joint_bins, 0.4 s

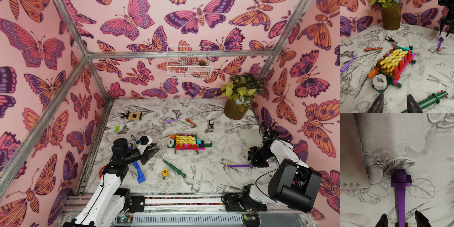R joints -27 79 46 -58 -4 63, 187 -382 58, 2 9 -100, -100 1 -2, 31. L joints -6 46 20 -2 51 21, 225 146 181, 48 -83 -28, -87 -50 1, 32. Camera -120 61 885, 63 1 -78, -1 -100 -2

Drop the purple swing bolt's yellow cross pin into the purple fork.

128 133 119 142 128 128 85 128 128 128 128 128 128 83
